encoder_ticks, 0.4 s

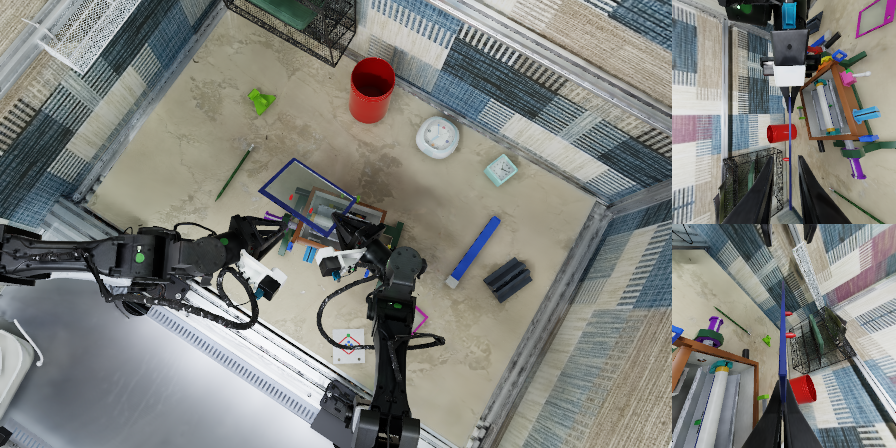R joints 22 86 47 27 -53 -67, 327 -31 239, 25 96 -13, 55 -3 83, 4. L joints -59 63 63 -29 -23 63, 236 43 307, 75 -48 -46, -51 3 -86, 24. Camera 163 -126 1189, 16 9 -98, 53 -85 0
2296,3030,2586,2357,1449,1282,4,1373,2764,2766,1714,1781,2768,24

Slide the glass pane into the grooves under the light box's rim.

2304,3039,2600,2388,1437,1272,0,1373,2764,2766,1714,1781,2768,23
